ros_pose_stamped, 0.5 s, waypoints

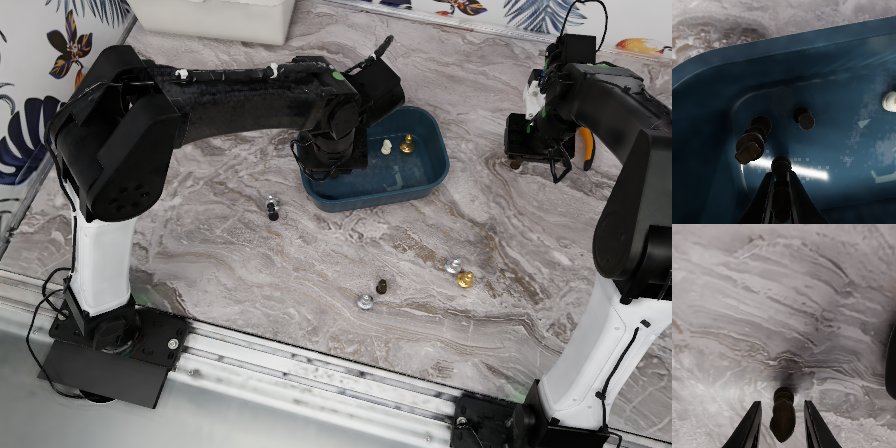R 449 -248 34, 23 3 -97, 13 -99 0, 31. L 341 59 46, 22 7 -97, 26 -97 -1, 12. Camera -49 -50 722, 39 11 -92, 25 -97 -1
right_pose: {position: {x: 0.4491, y: -0.2478, z: 0.0336}, orientation: {x: -0.991, y: -0.065, z: -0.117, w: 0.007}}
right_gripper: {position: 0.0310}
left_pose: {position: {x: 0.3412, y: 0.0591, z: 0.0455}, orientation: {x: -0.985, y: -0.131, z: -0.114, w: 0.018}}
left_gripper: {position: 0.0124}

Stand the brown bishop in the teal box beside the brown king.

right_pose: {position: {x: 0.4450, y: -0.2478, z: 0.0242}, orientation: {x: -0.992, y: -0.065, z: -0.111, w: 0.007}}
right_gripper: {position: 0.0324}
left_pose: {position: {x: 0.3431, y: 0.0568, z: 0.0398}, orientation: {x: -0.985, y: -0.127, z: -0.116, w: 0.015}}
left_gripper: {position: 0.0000}
